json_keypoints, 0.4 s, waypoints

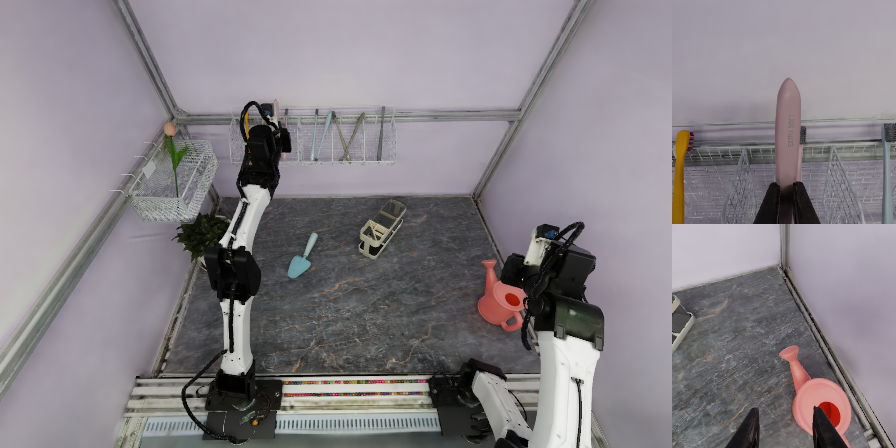R 230 -393 301, 76 -29 -58, -36 -93 0, 35. L 661 229 415, 100 -2 5, -2 -100 -3, 11. Camera -114 54 884, 63 -1 -78, -1 -100 0
{"right": {"points": [139.4, -357.8, 370.9, 240.0, -367.3, 300.6, 220.2, -418.9, 300.8]}, "left": {"points": [541.3, 231.7, 409.2, 660.8, 213.9, 414.7, 661.4, 244.5, 415.7]}}

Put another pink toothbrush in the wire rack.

{"right": {"points": [139.7, -357.8, 370.9, 240.4, -367.0, 300.5, 220.3, -419.1, 300.8]}, "left": {"points": [565.4, 239.4, 380.8, 685.2, 224.7, 383.3, 685.5, 251.0, 384.7]}}
